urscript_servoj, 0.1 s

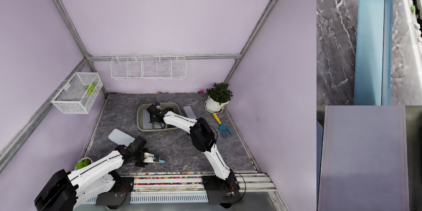R joints 47 135 110 -39 22 37, 432 53 46, 56 2 -83, 6 -100 1, 80. L joints -41 62 26 -31 20 56, 122 114 40, 2 -50 -87, -98 18 -12, 19. Camera -53 57 795, 63 0 -77, -1 -100 -1
servoj([0.8146, 2.3612, 1.9256, -0.6846, 0.3756, 0.6413]) # right
rq_move(28) # right
servoj([-0.7195, 1.0849, 0.4503, -0.5495, 0.3577, 0.9859]) # left
rq_move(202) # left

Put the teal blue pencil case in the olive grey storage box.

servoj([0.8128, 2.3310, 2.1025, -0.8938, 0.3799, 0.6357]) # right
rq_move(31) # right
servoj([-0.7263, 1.0289, 0.5230, -0.7987, 0.3285, 0.9022]) # left
rq_move(255) # left
